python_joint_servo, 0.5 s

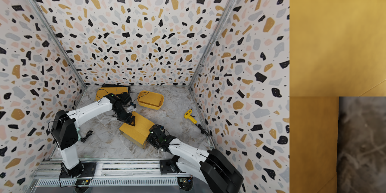R joints 39 63 16 -13 -6 73, 168 -147 12, 32 38 -87, -44 -75 -49, 0. L joints -41 113 94 -67 25 -9, 252 -7 124, -20 -37 -91, -51 -75 42, 81. Camera -62 -91 791, 64 -3 -77, -3 -100 2
right.servo_j([0.684, 1.103, 0.275, -0.226, -0.099, 1.273])
right.gripper.move(0.000)
left.servo_j([-0.716, 1.973, 1.649, -1.161, 0.428, -0.154])
left.gripper.move(0.081)

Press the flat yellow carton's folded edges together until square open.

right.servo_j([0.689, 1.104, 0.272, -0.193, -0.101, 1.279])
left.servo_j([-0.713, 1.969, 1.664, -1.146, 0.393, -0.158])
left.gripper.move(0.080)
